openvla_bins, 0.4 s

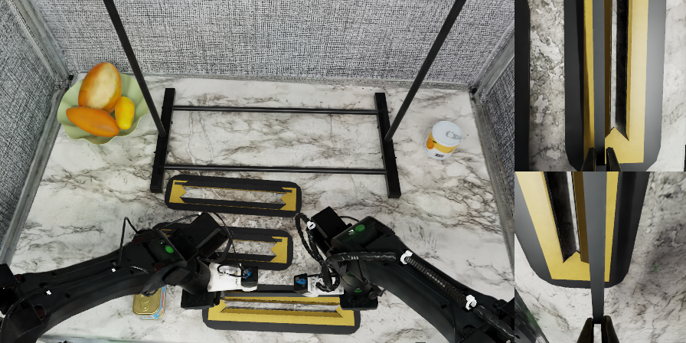R 199 242 826, 21 53 82, 3 -84 53, 7. L -77 246 842, 37 52 77, -2 83 -55, 7. Camera 893, 0 -50 -87

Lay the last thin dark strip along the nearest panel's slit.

122 131 131 128 129 127 10 122 131 131 128 129 128 9
